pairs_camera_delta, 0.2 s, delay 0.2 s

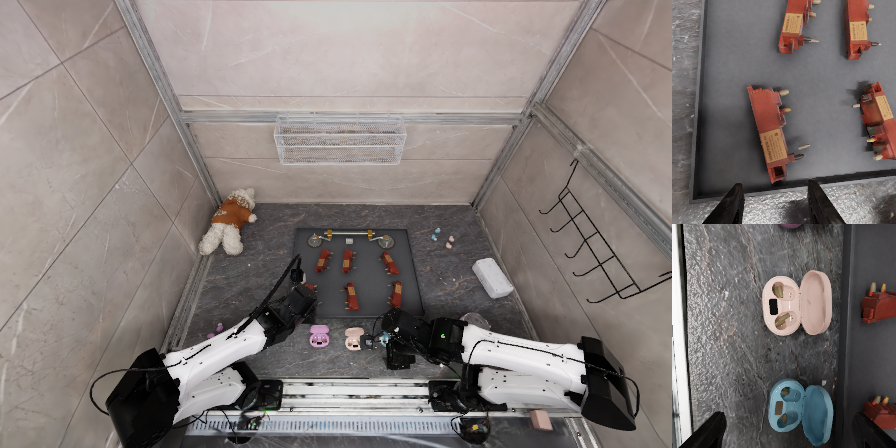R 142 335 776, -35 36 86, 0 -92 39, 84. L -95 248 848, 16 3 99, 99 -5 -16, 42. Camera 902, 1 -64 -77

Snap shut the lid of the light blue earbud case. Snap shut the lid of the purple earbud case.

R: position x=+32 y=+5 z=+19 rotation rx=+8.9 ry=+6.3 rz=+4.5 grip=+1 | L: position x=+19 y=+26 z=-32 rotation rx=+5.9 ry=+7.5 rz=+35.5 grip=+28
